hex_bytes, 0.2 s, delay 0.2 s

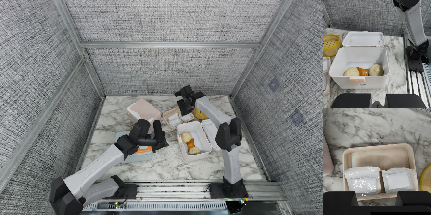R 154 772 565, -20 89 40, 91 2 42, 17. L 27 682 302, 89 43 16, 18 -2 -98, 0. Camera 900, 0 77 63, 100 0 0

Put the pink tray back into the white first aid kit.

80280F88D8108027D9C3D800800800800800800FFF
